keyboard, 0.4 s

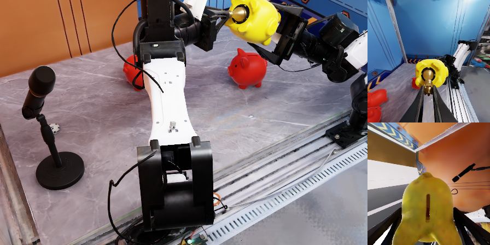R 181 405 802, -87 -48 -13, -40 84 -38, 94. L 76 349 731, 72 6 69, 69 4 -72, 17. Camera 712, 0 66 75, 100 0 0

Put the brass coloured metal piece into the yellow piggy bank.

R> x41 L> d6 r4 w3 k2 j2 x13
